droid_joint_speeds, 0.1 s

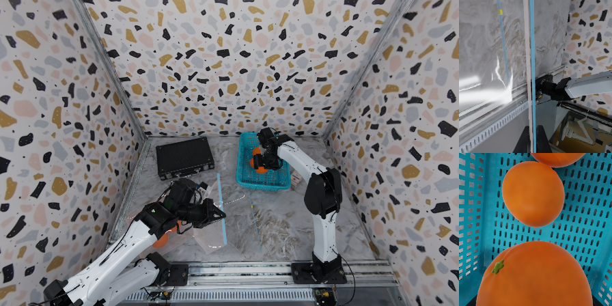R joints 23 124 111 -64 1 19, 437 -124 112, 21 8 -97, 6 -100 -7, 69. L joints -36 54 47 -38 38 -60, 149 71 226, 11 -83 -55, 7 -55 84, 3. Camera -105 64 882, 64 -3 -77, -1 -100 2

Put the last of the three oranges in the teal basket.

[0.01, 0.14, -0.24, 0.30, 0.12, 0.04, 0.45, 0.00, 0.00, 0.00, 0.00, 0.00, 0.00, 1.00]
